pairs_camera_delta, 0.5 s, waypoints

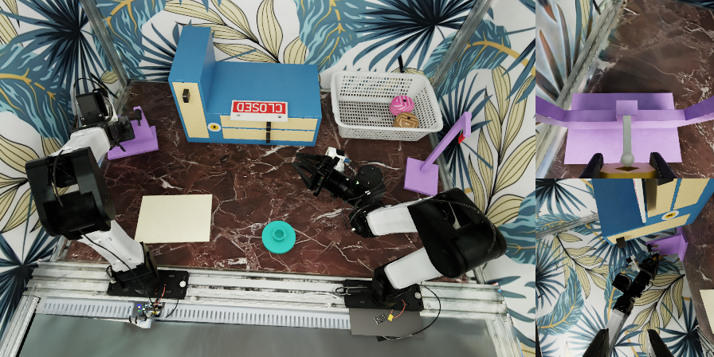R 80 -46 802, -82 -52 23, -21 65 73, 26. L -442 -148 928, -20 -23 95, 96 -25 14, 32. Camera 848, 2 -52 -86

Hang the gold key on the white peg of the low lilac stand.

R: position x=+0 y=+0 z=+0 grip=-1 | L: position x=-1 y=-8 z=-3 rotation rx=+2.0 ry=-0.7 rz=+0.5 grip=-31
